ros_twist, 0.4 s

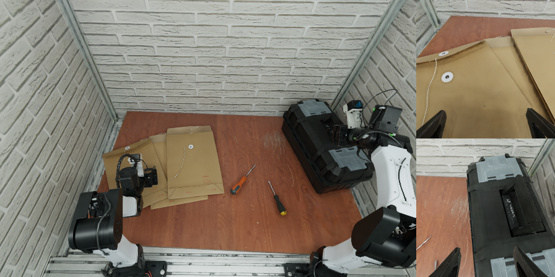R 411 -403 280, 74 6 -67, 6 -100 -2, 61. L 374 347 59, 89 7 -46, 7 -100 0, 94. Camera -120 70 889, 63 0 -78, 1 -100 1

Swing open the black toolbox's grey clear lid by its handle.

right_twist: {linear: {x: 0.076, y: -0.081, z: -0.036}, angular: {x: 0.06, y: -0.09, z: 0.14}}
right_gripper: {position: 0.076}
left_twist: {linear: {x: 0.000, y: 0.000, z: 0.000}, angular: {x: 0.00, y: 0.00, z: 0.00}}
left_gripper: {position: 0.094}
